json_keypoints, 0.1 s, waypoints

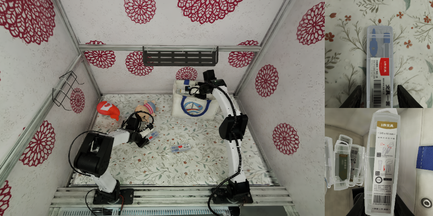R 592 -175 183, 55 31 -78, 83 -7 55, 38. L 318 164 23, 30 -39 -87, -78 -62 1, 51. Camera -128 59 886, 64 -1 -77, -1 -100 0
{"right": {"points": [526.7, -212.5, 276.7, 568.3, -173.4, 167.2, 616.3, -177.4, 199.3]}, "left": {"points": [282.2, 210.7, 128.2, 290.6, 142.4, 23.7, 346.0, 186.5, 23.3]}}

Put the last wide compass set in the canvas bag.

{"right": {"points": [533.9, -209.5, 226.2, 580.7, -171.3, 122.1, 598.3, -173.1, 131.3]}, "left": {"points": [281.8, 211.4, 128.4, 291.2, 143.0, 24.2, 345.9, 186.7, 24.0]}}
